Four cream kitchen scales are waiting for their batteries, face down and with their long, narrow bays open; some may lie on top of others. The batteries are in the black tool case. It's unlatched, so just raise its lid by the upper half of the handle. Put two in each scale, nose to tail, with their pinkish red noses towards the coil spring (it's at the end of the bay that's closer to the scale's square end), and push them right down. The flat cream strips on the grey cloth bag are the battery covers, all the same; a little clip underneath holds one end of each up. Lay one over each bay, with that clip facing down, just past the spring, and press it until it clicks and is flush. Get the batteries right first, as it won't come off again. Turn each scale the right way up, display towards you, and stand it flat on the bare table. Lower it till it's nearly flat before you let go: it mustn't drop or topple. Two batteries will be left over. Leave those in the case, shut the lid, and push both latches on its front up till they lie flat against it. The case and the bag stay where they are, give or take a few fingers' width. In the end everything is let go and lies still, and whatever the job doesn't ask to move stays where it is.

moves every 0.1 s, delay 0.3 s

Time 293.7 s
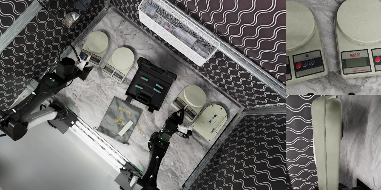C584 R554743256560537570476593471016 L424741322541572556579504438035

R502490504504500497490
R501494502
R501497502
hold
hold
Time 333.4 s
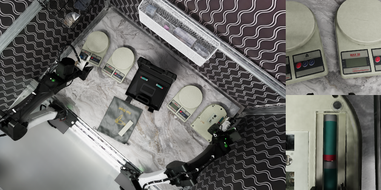C584 R615764230526591533576502435022 L424741322541572556579504438035

R499485499502500498500
R496487495501500499500
R496487496
R498487499
R501487502503499497500
R503487502503499497500
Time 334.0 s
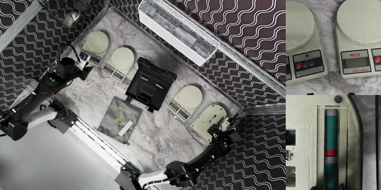C584 R613764229525592532576502435022 L424741322541572556579504438035

R503487503503499496500
R503486503503499496500
R504487503503500497500
R505489504503500497500
R505493504502500497500
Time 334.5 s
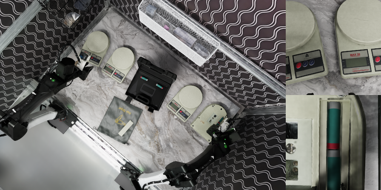C584 R612763229524592531576502435022 L424741322541572556579504438035

R504496503
R504497502
R502498501
hold
hold
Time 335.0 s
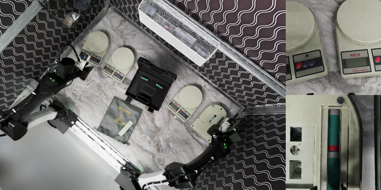C584 R612761229526591533576502435022 L424741322541572556579504438035

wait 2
R500499499
R500500499
R503499499501500500494
R505498500501500499494
R504502500501500499489
R504505500501500499491
R502509500501500499493
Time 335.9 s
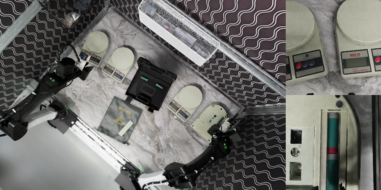C584 R613760229527590534576502435018 L424741322541572556579504438035

R500513499500500500495
R497518497
R496518496499500503500
R497514496
R497510497
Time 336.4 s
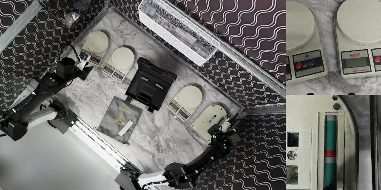C584 R614761230528589535576501435000 L424741322541572556579504438035

R497510497
R497510497
R497510497
R497510497
R497510497
R497510497
R497509497
R497509496
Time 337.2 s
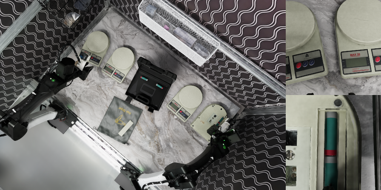C584 R614763229528589535576502435000 L424741322541572556579504438035

R497509497
R497508497
R497508497
R497508497
R497507497
R497507497
R497507497
R497507497
R497507497
R497507497
R497506498
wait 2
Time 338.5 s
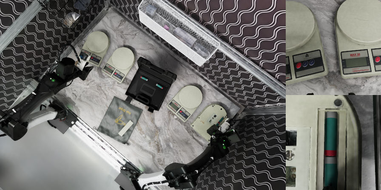C584 R613764229527590535576502435000 L424741322541572556579504438035

R502493501501500498500
R502485502502500497500
R509470505504501491500
R516454508507502486500
R493454506507502487500
R470453504507502488500
R446454501506502490506
R435457505506502492506
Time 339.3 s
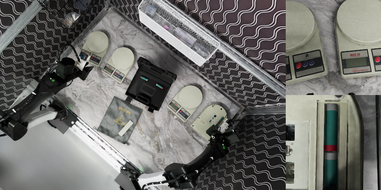C584 R613765228527590534576502435000 L424741322541572556579504438035

R433460511508502491507
R437459512509503490506
R439460510510504489507
R441461509510505489505
R440464508510505490505
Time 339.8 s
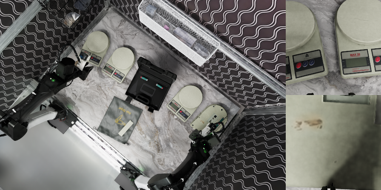C584 R583763221523593529575501434003 L424741322541572556579504438035

R439467507510506491500
R438469506509507492506
R437471504509508493500
R436473501509509493506
R435476498509510494500
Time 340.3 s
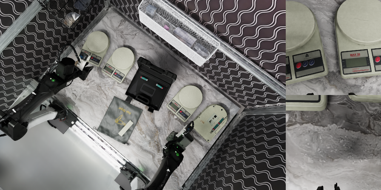C584 R554760218524593527576499435011 L424741322541572556579504438035

R435477498509511495506
R435478499510511496500
R435479499510511497506
R434480499511511498500
R433480499511512499506
